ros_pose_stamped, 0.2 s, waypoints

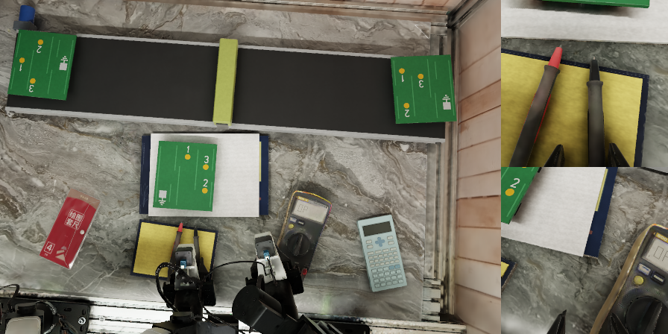R 178 -174 101, 65 17 -74, 29 -95 3, 32. L 137 -14 28, 64 9 -77, 12 -99 -1, 32. Camera 252 -144 981, 11 2 -99, 7 -100 -1
right_pose: {position: {x: 0.1780, y: -0.1740, z: 0.1009}, orientation: {x: -0.922, y: -0.145, z: -0.357, w: 0.038}}
right_gripper: {position: 0.0316}
left_pose: {position: {x: 0.1366, y: -0.0142, z: 0.0282}, orientation: {x: -0.938, y: -0.056, z: -0.341, w: 0.026}}
left_gripper: {position: 0.0324}

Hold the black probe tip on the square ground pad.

right_pose: {position: {x: 0.1725, y: -0.1795, z: 0.1032}, orientation: {x: -0.933, y: -0.129, z: -0.334, w: 0.043}}
right_gripper: {position: 0.0323}
left_pose: {position: {x: 0.1390, y: -0.0205, z: 0.0256}, orientation: {x: -0.938, y: -0.060, z: -0.341, w: 0.026}}
left_gripper: {position: 0.0337}
